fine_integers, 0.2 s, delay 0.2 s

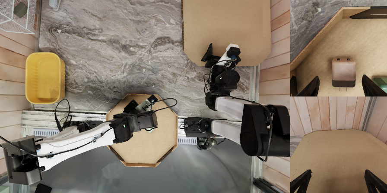R 355 -352 107, 96 -23 -17, -23 -97 3, 93. L 90 11 49, 22 -22 -95, -73 -68 -1, 70. Camera 139 -13 739, 2 0 -100, -3 -100 0
35520,-35236,10740,22680,-2304,19080,9320,9024,1084,4850,27392,-12023,4511,7001

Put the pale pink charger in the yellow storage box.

35522,-35236,10743,22679,-2304,19082,9320,9058,467,2920,27132,-12082,4652,6534
